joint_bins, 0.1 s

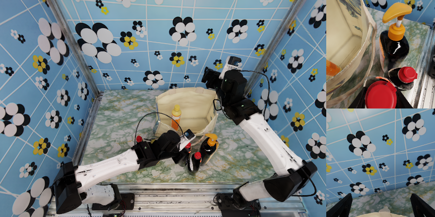R joints 26 85 93 -14 25 21, 444 -172 453, 99 0 -10, -3 -95 -30, 87. L joints -62 74 59 -21 -1 0, 191 -42 222, 39 -70 -60, -87 -49 0, 40. Camera -112 63 898, 62 0 -79, 0 -100 0

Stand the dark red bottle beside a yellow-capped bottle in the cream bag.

127 128 129 128 127 128 243 128 128 128 128 128 128 0
